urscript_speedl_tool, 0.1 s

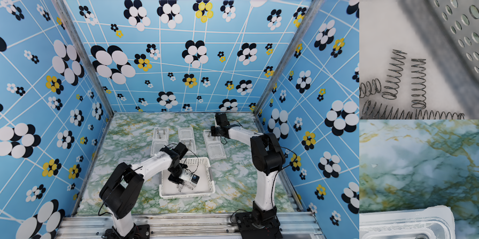R 254 821 619, -3 80 60, 100 0 4, 24. L 29 814 281, 37 91 -17, -46 2 -89, 31. Camera 878, 1 75 66, 100 -1 0

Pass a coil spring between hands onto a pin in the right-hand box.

speedl(in_tool([0.027, 0.001, -0.033, 0.01, 0.04, -0.04]), a=5) # right
rq_move(185) # right
speedl(in_tool([0.005, 0.004, 0.111, 0.00, 0.00, 0.00]), a=5) # left
rq_move(173) # left
